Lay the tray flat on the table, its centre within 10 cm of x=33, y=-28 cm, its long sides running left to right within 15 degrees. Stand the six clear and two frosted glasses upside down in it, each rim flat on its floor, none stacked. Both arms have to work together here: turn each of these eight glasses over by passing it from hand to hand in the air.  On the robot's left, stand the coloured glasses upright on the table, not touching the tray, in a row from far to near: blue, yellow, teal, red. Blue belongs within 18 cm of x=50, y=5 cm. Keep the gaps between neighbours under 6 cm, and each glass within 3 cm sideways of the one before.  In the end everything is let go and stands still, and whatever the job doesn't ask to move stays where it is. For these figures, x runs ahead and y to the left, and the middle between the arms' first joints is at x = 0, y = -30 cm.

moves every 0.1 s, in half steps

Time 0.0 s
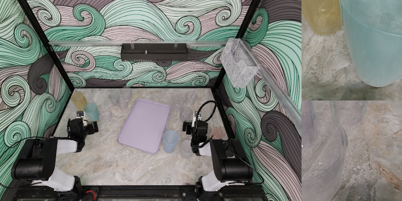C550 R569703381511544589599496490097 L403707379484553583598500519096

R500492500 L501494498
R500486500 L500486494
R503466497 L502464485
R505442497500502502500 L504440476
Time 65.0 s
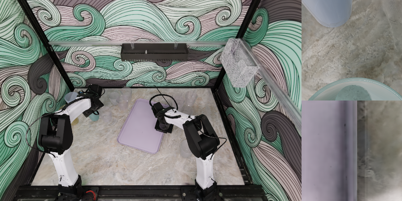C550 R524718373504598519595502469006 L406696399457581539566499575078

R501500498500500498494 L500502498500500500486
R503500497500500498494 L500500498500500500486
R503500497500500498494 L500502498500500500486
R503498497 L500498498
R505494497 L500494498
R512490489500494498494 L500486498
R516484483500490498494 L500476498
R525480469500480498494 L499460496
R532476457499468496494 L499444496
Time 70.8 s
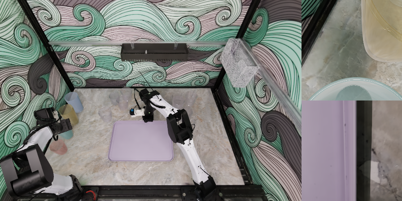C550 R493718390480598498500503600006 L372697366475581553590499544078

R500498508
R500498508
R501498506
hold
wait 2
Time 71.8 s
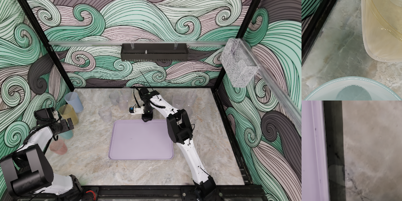C550 R492717396480598509501491600050 L372697366475581553590499544095

R508504457479502499540
R507504455477500500527
R509506454477502500510
R510506456479500499500
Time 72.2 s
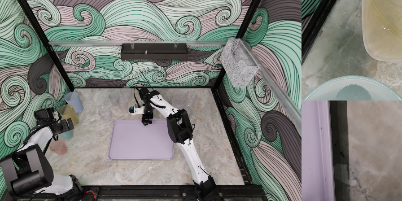C550 R492717395479598506501494600095 L372697365475581553590499544096

R508506465483502498500
R508504473487502499500
R506504482491500498500
R504492491 L500498500
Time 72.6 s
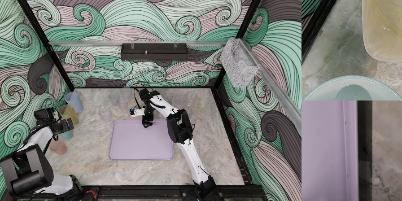C550 R493718391480598500501501600095 L372697365475581553590499545096

R500480498 L500496500
R505460497504504501500 L501492498
R509442496507508504500 L501490498
R522424482510516508500 L501486496
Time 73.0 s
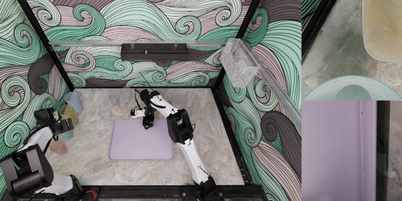C550 R495718387482598495504506600095 L372697365475581553589499545096

R532404473515524511500 L501482496
R525404483520522514500 L501482496
R526410489524526514500 L503476495
R530426488525530516500 L502472493
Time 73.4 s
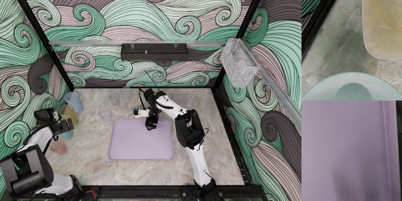C550 R501707379479598500514503599095 L373697365475581552589499545096

R538442478520532514500 L502468493
R540436478520534515500 L501464496
R539430484525536516500 L501460496
R537434484524536514500 L501458498
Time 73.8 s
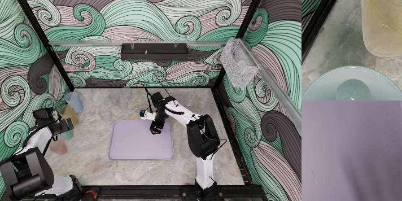C550 R510702370476597506530502595095 L373694364475581552589499545096

R539436482524536514500 L503456495
R540438480524538514500 L502454493
R543446483521536511500 L502456493
R547446482523538511500 L504454491
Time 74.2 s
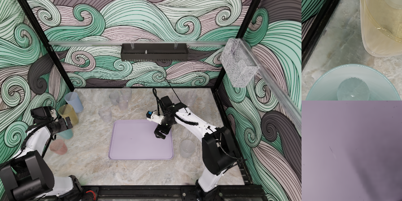C550 R517695361472595514546500589095 L373690363475581553589499545096

R549448481523540511500 L504452491
R548456480523536509500 L504454491
R550456479523538509500 L504452491
R554456478523540509500 L505452488
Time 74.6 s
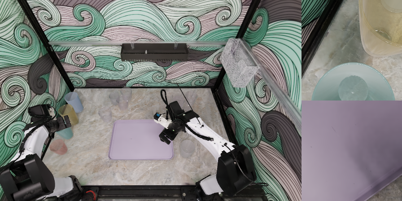C550 R524691353472593523560499580095 L374685362475581553589499545096

R549462481523538509500 L505456488
R552464479523540509500 L505454488
R557466473520540507500 L505454488498502500500
R554472478518538506500 L505456488
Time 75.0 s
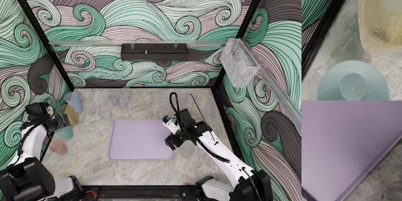C550 R531688346472591532572498570095 L374682362475581553589499545096

R557472473518540506500 L505458488
R560476466516540506500 L507460488
R558482469514538505500 L507462488
R562480466516540506500 L506462490
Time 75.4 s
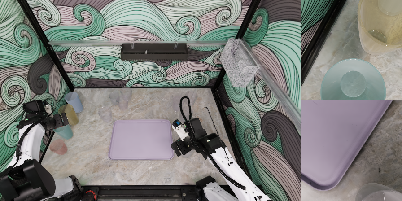C550 R540684337474587542584499554095 L375677361475581552589499545096

R560484466514538505500 L506464490
R558486467514538505500 L504466493
R551486473513534503500 L504468493
R545490480511528501500 L504470493
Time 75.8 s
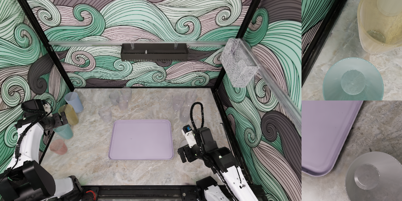C550 R548683329477584549591501541095 L375675360475582552589499545096

R538490488510524499500 L504472493
R533492494510522499500 L505474495
R526488498512518499500 L503474495
R523488502512514499500 L503474495
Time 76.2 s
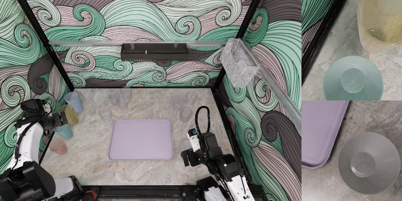C550 R551683325480584551594503533095 L375675360475582552589499545096

R522486507512514499500 L501474496500500502500
R522486507512514499500 L503472497
R522486505512512499500 L501472498
R520486505512512499500 L501476496
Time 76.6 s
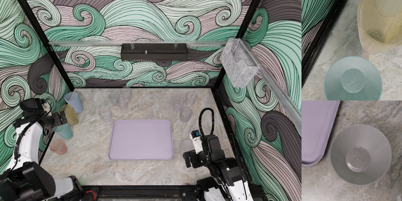C550 R554683323482583552596503528095 L375673360475582552589499545096

R515486511512508497500 L500480494
R508486515512504497500 L501482496
R506486517512504497500 L501480496
R507486519514504497500 L499480496
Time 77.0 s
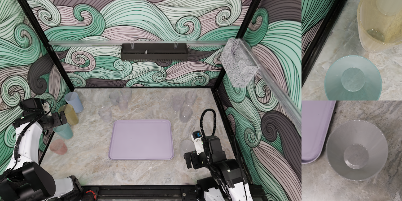C550 R555683322483584552596503526095 L375673359475582551589499545096

R507484519514504497500 L499482496
R507484519514504497500 L499488496
R504486517512502499500 L501496496
R501488514508502500500 L500500498
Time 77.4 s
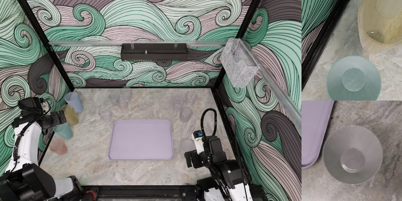C550 R555682324484582556597501525095 L375671359475582552589499545096

R500492508
R499496504
hold
hold
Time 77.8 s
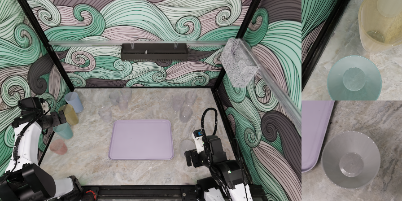C550 R555681325485581557597501525095 L375671359474582552589499545096

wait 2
R498528509
R496558516
R495576520
R491568531
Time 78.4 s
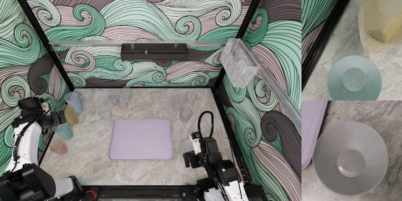C550 R555691326485583554597501525095 L375671359474582552589499545096

R488548544507500502500
R487536549509500502500
R488532542507500502500
R489520540507500502500
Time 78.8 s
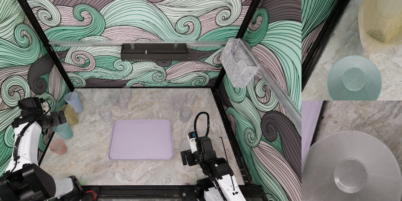C550 R554699331485582555597501524095 L375671359474582552589499545096

R489512538507500502500
R490506533
R492508527
R493508522
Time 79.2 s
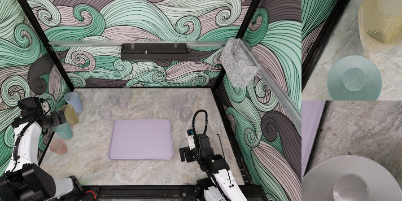C550 R553700336485581557597501524095 L375671359474582552589500545096

R493508520
R494510518
R494510516
R496508509
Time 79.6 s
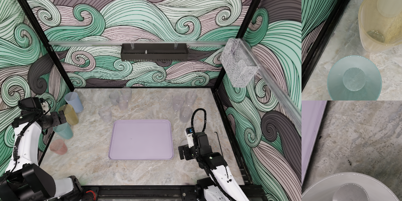C550 R552700339485581557597501524095 L375671359474582552589500545096

R497506505
R498504500
R498506499
R499506496
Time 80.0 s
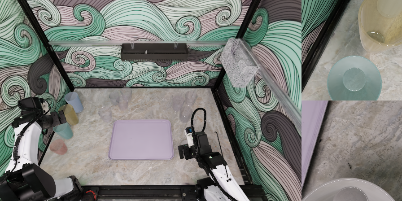C550 R552700339485580558597501524095 L375671359474582552589500545096

R499508496
R499506496
R500504498
hold
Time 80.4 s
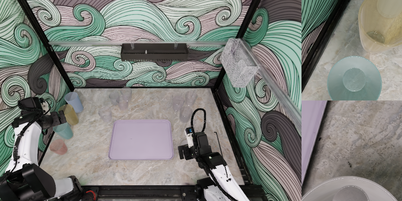C550 R552701339485580557597501524095 L375671359474582552589500545096

hold
R498502499500498500464
R498500499500498500464
R500500498500498500481
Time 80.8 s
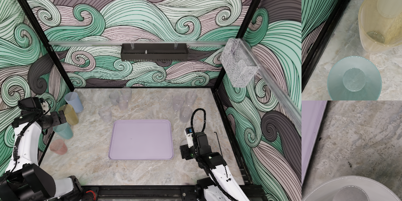C550 R552701339485580557597501524075 L375671359474582552589500545096

R500500500500500500486
R500500500500500500486
R500500500500500500486
R500492500 L509500502501502496500
R500484500 L517500502500504492500
R495468503499500502490 L534500506502508483500
R489450507498502507490 L551500508504510474500
R475438517494506518490 L575500510503514464500
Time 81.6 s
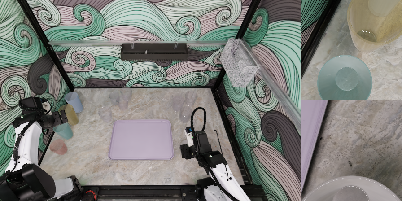C550 R552698339485581556597502524075 L379671360480582554591495542096

R461434526493510529490 L589498510505516455500
R448446530487512540490 L598494510506516451500
R438454532485514547490 L599490510506516449500
R432454534485514553490 L604488511505518447500
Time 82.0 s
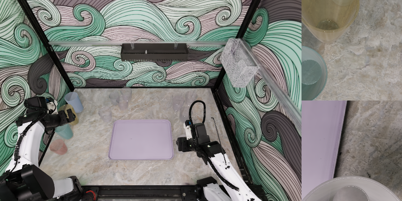C550 R546694344476583550597518516075 L391672362501582557591476533096

R427450539485516555490 L604488511505518447500
R423440546490516558490 L603488509505518445500
R422436551492516558490 L605490508505518445500
R422438551492516558490 L605492508504518443500
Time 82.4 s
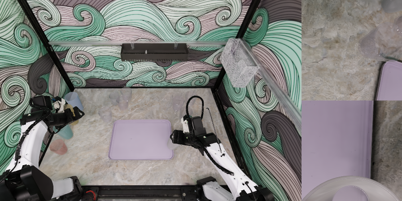C550 R537691349461580545591541504075 L405670365524577559586455524096

R422436551490516560490 L605494508504518443500
R422434551490516560490 L602492511505518445500
R422432551490516560490 L602488511505520445500
R420430551492516560490 L600484514507520445500
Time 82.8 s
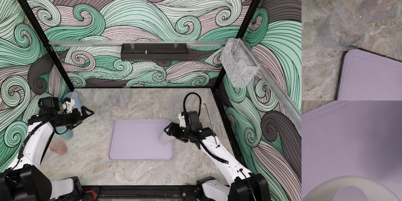C550 R528687355447573543578562491075 L419671366545568557576437516096

R421430553492516560490 L600484514507520445500
R421428553492516560490 L599484514507520445500
R423424555492516560490 L599482514507520445500
R423420556492514560490 L595480515507520445500
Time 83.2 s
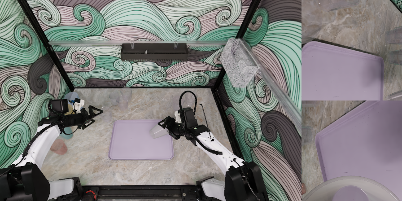C550 R518684360435563543560577477075 L433671368564554554561421507096

R423418556493514562490 L595476515507520445500
R424416558495514561490 L593474518507520445500
R423416556495514561490 L593470518507522447500
R425414556495516561490 L591468516509522446500
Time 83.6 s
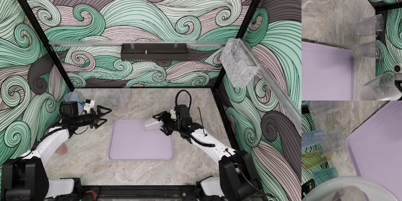C550 R508681367426550545537586465075 L447672370579537549541409502096

R425412556495516561490 L589466517511522446500
R431412554498514558490 L588464515512522448500
R437412553499514554490 L586458515513520447500
R452416547503512545490 L585452511515518453500
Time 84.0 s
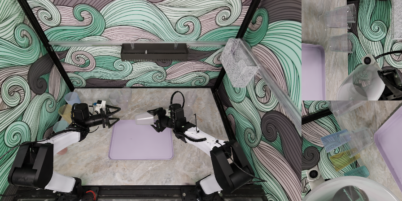C550 R499677372420537548514588455075 L462673373589517542519402499096

R463418540507510537490 L582452508516516457500
R477426533511508526490 L578452505514512466500
R484438527513506517490 L565458506512506474500
R489446521514504513490 L551464508510502481500
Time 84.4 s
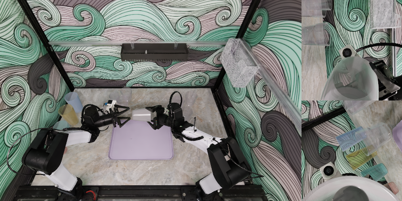C550 R496674374419530550503588453075 L475670372594502535504400495096

R490450519515502509490 L530468511509498487500
R492454518515500509490 L524474514508496490500
R492458517514500507490 L522478515507496494500
R493462514512500505490 L526482514505498495500
